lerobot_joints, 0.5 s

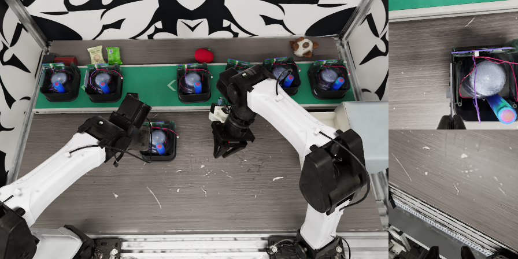R joints 30 110 94 -85 -29 11, 239 -76 145, -40 34 -85, 17 -89 -43, 17. L joints -32 86 61 -45 -14 -25, 304 165 118, 40 3 -92, -6 -100 -6, 1. Camera -17 -20 881, 41 2 -91, -1 -100 -2
{"right_j1.pos": 29.8, "right_j2.pos": 110.3, "right_j3.pos": 93.8, "right_j4.pos": -84.9, "right_j5.pos": -29.2, "right_j6.pos": 11.5, "right_grip.pos": 20, "left_j1.pos": -31.5, "left_j2.pos": 86.1, "left_j3.pos": 61.4, "left_j4.pos": -45.1, "left_j5.pos": -13.7, "left_j6.pos": -24.8, "left_grip.pos": 1}

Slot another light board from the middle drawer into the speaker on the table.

{"right_j1.pos": 29.8, "right_j2.pos": 110.3, "right_j3.pos": 93.8, "right_j4.pos": -84.9, "right_j5.pos": -29.2, "right_j6.pos": 11.5, "right_grip.pos": 20, "left_j1.pos": -29.7, "left_j2.pos": 87.9, "left_j3.pos": 59.0, "left_j4.pos": -42.7, "left_j5.pos": -10.3, "left_j6.pos": -27.2, "left_grip.pos": 0}
